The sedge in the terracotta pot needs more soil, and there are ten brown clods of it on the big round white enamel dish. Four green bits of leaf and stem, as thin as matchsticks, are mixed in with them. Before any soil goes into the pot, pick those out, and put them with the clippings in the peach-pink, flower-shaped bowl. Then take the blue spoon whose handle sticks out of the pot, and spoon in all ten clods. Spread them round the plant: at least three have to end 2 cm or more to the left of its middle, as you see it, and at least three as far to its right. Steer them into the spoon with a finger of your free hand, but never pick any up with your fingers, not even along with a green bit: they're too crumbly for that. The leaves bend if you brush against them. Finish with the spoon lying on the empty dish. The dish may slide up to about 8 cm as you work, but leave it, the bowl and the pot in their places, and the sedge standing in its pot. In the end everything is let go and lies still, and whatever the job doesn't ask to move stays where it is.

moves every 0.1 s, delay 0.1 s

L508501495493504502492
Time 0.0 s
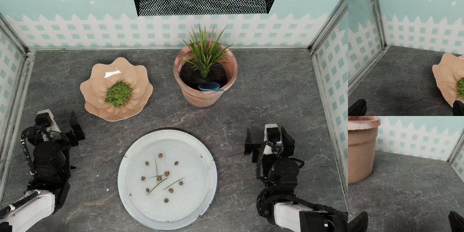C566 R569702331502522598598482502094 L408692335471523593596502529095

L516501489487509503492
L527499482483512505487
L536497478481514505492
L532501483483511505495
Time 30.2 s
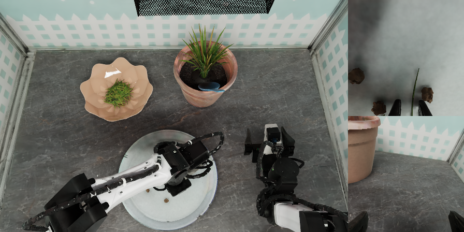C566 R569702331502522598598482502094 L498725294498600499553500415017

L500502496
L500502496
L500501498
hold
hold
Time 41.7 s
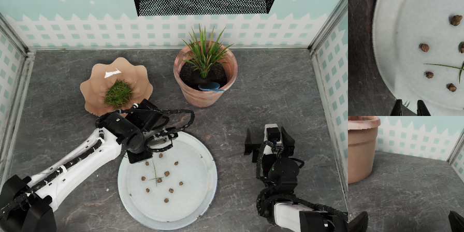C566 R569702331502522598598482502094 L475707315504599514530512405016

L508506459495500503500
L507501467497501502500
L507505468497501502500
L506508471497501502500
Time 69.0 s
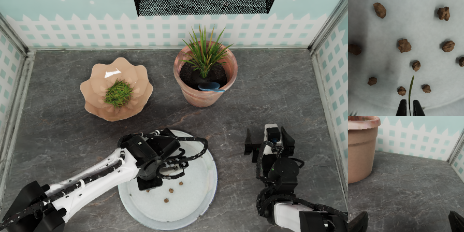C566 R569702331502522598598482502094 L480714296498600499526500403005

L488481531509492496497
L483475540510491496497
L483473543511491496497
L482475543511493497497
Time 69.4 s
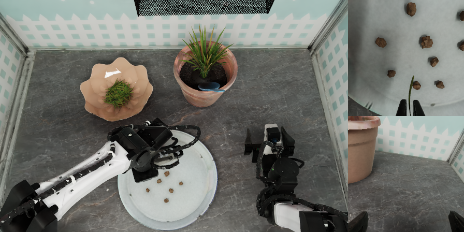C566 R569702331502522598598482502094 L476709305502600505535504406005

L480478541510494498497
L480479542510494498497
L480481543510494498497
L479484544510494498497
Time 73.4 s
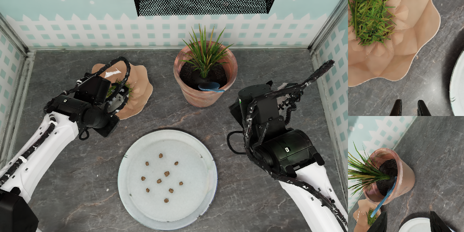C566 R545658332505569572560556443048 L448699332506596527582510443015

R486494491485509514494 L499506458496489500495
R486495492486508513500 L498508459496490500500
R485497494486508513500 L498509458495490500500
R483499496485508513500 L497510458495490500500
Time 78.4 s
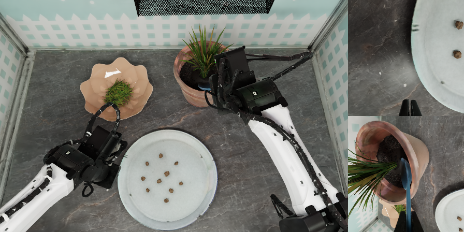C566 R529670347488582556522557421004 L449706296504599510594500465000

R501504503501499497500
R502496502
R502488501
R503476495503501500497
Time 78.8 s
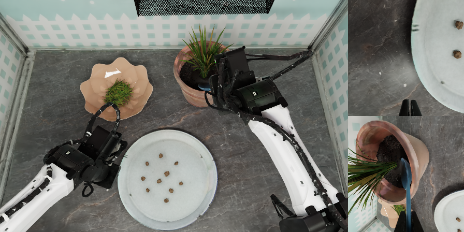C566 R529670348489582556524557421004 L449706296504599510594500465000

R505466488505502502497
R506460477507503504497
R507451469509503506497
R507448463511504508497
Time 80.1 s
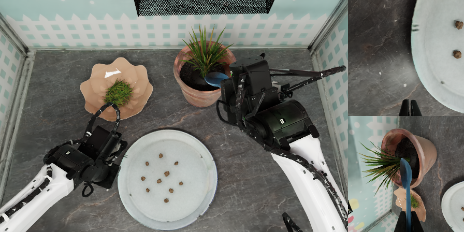C566 R532653337487573568516569429004 L449706296504599510594500465000

R501495495
R500496496
R500498497
hold
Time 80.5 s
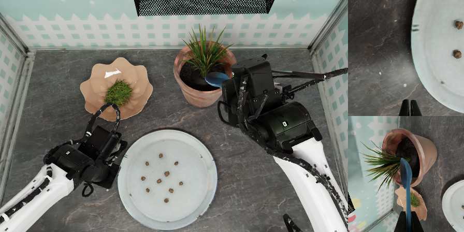C566 R533651336487572568515569430004 L449706296504599510594500465000

hold
hold
hold
hold
hold
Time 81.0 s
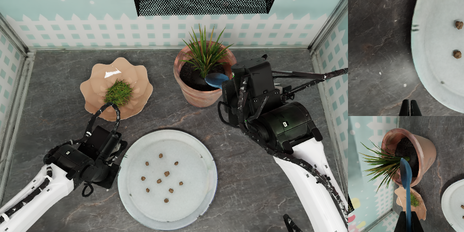C566 R533652336487572568515569429004 L449706296504599510594500465000

hold
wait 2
R501497491499495499497
R503495482498491499497
R503495468498487498497
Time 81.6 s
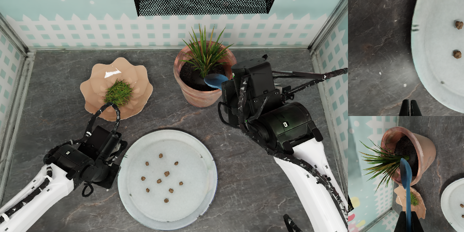C566 R532651334484573567517568429004 L449706296504599510594500465000

R502497458498486497497
R502503460497488497497
R501508460495487496497
R498513460494486496497
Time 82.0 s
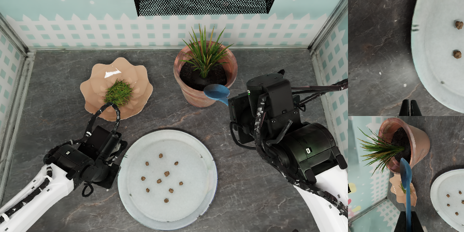C566 R533647322477572565525569432004 L449706296504599510594500465000

R498515464494487495497
R499517462495487496497 L508501502498501499500
R499517460495487496497 L516503503497502499500
R499518465495488496497 L518503503497502499500
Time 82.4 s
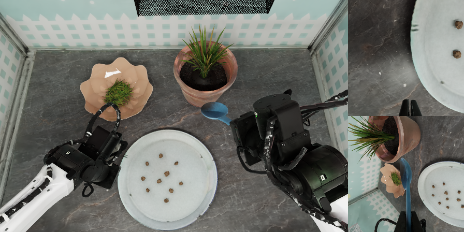C566 R533650307470575559536566434004 L450706296503600509593500463000

R499519465495487496497 L530504506496502498500
R499522464495487496497 L539504508496502497500
R499523469495488496497 L538503508496501497500
R499524468496487496497 L540505507496501497500
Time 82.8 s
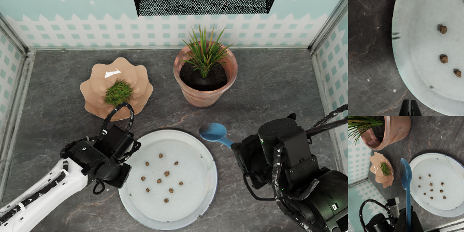C566 R533654297466577554543564436004 L459708297504600506591499459000

R499526468496487496497 L541506506496500497500
R498526472495488496497 L538505505496500497500
R498528472495488496497 L540507504495500497500
R497532473496487496497 L541508503495500497500
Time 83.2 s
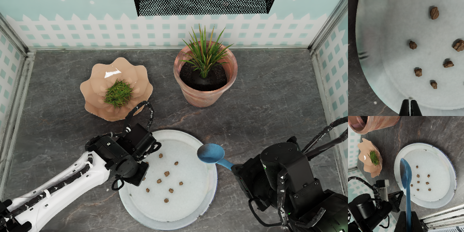C566 R534659287461578548551562440004 L470710298505600503590497457000

R497532476496488496497 L537507503495500497500
R495533479496488496497 L538510500494500498500
R493535481497487497497 L540511499494500498500
R493533485497489497497 L536511499494500498500
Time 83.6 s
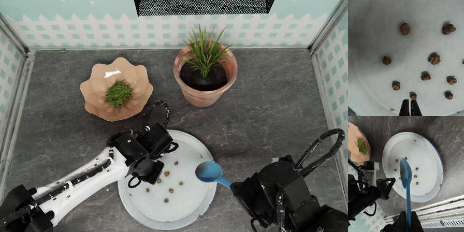C566 R534669278458581541560559445004 L482712299507600501589494455000

R490536492497488497497 L536514494494501498500
R487535500498487498497 L534514493493501498500
R487531503499488499497 L530512495494500498500
R487526509499487499497 L526512494494501498500
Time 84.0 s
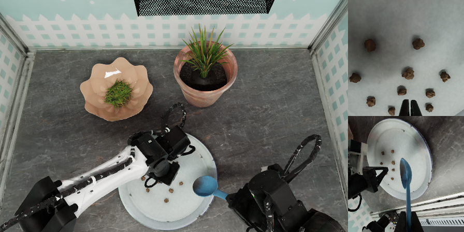C566 R532681274457584532568554449004 L493716298509600497588491453000

R486519515500486500497 L519511493494501499500
R489517516499488499497 L516509494494501499500
R491518511499491500497 L512512496495500499500
R493517505500493500497 L507515497496499499500
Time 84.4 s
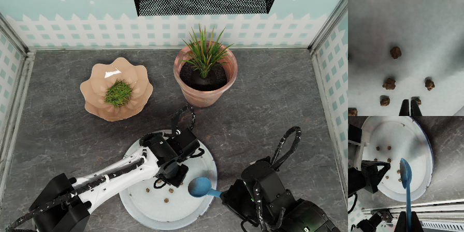C566 R529686278456585527573552455004 L497718296509599494587489451000

R496517502500496501497 L504516498497499499500
R497512502 L503515498497499500500
R497511503 L501517497496500501500
R498511503 L501517497496500501500
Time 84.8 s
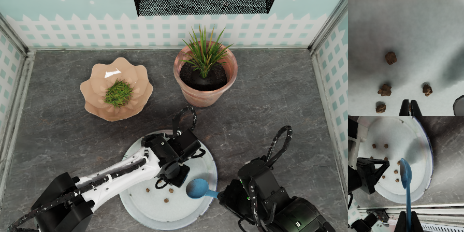C566 R529689278454585526574553457004 L498720297511599495587488452000

R498513503 L500519496496500501500
R499514502 L499519496496499501500
R498512503 L499519496496499501500
R499510503 L500516496496500501500
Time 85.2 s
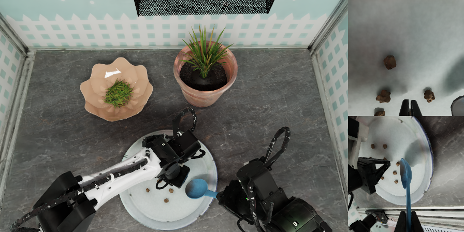C566 R529692278454585526574553458004 L498722297511599494587488452000

R499507503 L500513497496500501500
R499506502 L500511497496500501500
R499505501 L499511496496499502500
R499506501 L499511496496499502500
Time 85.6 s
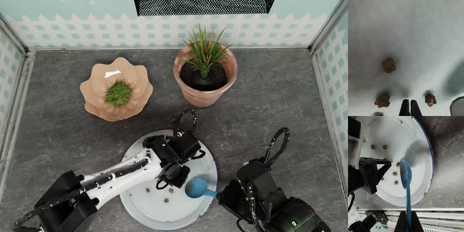C566 R528692278454585527573553458004 L498723297511599494587488452000

R499505501 L499511496496499502500
R499504501 L499508497497500501500
L500503498
hold
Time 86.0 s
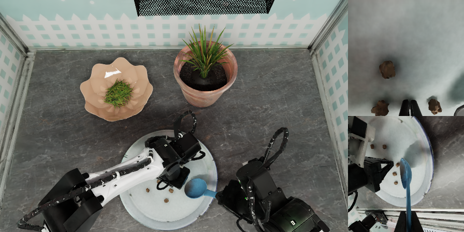C566 R528693278453585526574553458004 L498726296510599491587487452000

hold
hold
hold
hold
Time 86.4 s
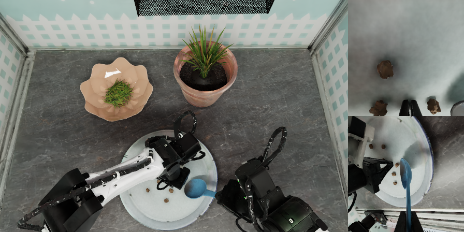C566 R528694278454585525574553458004 L498726296510599491587487452000

hold
R502508499 L498500502
R503516499 L497501503
R503514499 L498501502
R500505501
R500502501
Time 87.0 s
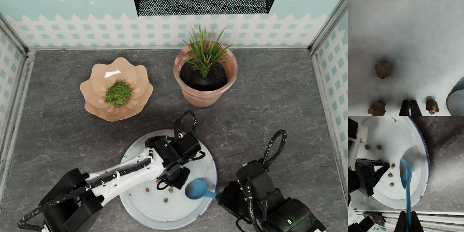C566 R529697278453585526573553458004 L498726296510599491587487452000

hold
L512501494
L525501486
L536501482
L532500484
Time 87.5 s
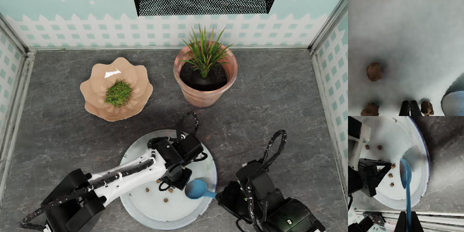C566 R529697278453585526574553458004 L503726293510599491586487451000

R499497500 L521497489
R498495501 L515493492
R498495501 L516490491
R499495501 L515488491
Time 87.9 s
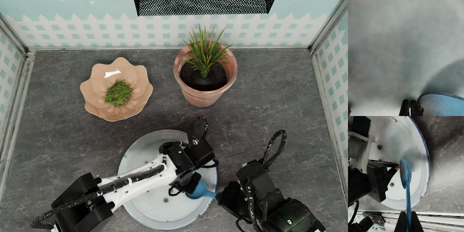C566 R529697278453585526574553458004 L508724291510599492587488452000

R499495502 L509489494
R499495502 L504489498
R498495501 L503488499
R498495501 L502487499
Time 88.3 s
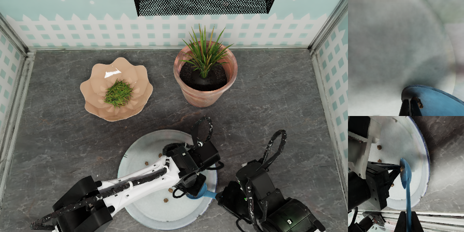C566 R529697278453585526574553458004 L509722290510599492587487452000

R500489501 L498485502
R502484500 L492483504
R502479499 L481481511
R502476498 L473478517
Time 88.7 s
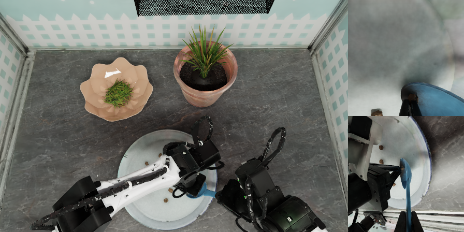C566 R529694278454585525574552458004 L508721290509599490587488452000

R492480493 L465483511
R483488487 L461491499
R486497487 L474495493
R487499490498503499497 L482496494503502498500
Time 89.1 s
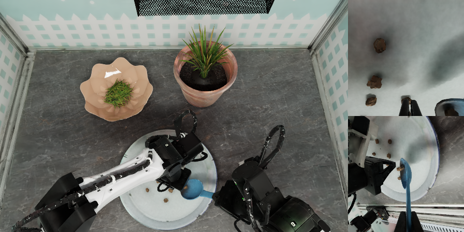C566 R523689274452585523575553461004 L494720291507599488588488454000

R489497495499505499497 L487496498504502496500
R486495494500504500497 L484497496504501496500
R490494497501504501497 L489494499504501496500
R495500502502505501497 L497496504504500496500
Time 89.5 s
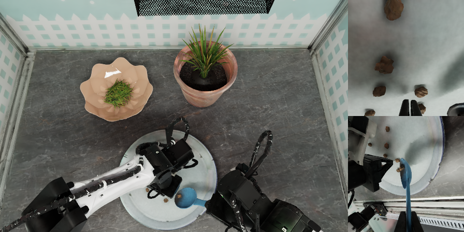C566 R520690271454586521576551460004 L490722288507599488587488453000

R498504505502505501497 L502499507504501496500
R499508505502504501497 L502502505503501497500
R500509503501503501497 L500501504503501498500
R501510502 L500502504
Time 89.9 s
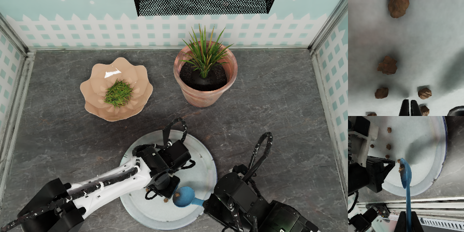C566 R519691272454586523575551458004 L490723288509599489587487452000

R501509502 L500503504
R501510502 L499505504
R501511501 L499506503
R500509501 L498506503
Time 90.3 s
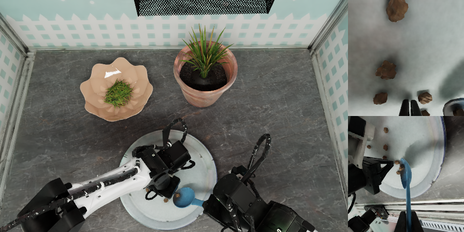C566 R519693272454586523575551458004 L490724288510599490587487452000

R500506501 L499504503
R500503502 L499503503
R501502502 L498503502
R501503501 L497503502
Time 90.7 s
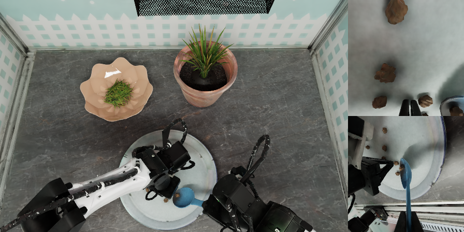C566 R519694273453585523574552458004 L491725289511599491587486452000

R502502500 L497503502
R501502501 L497502501
L498502501
L499502501
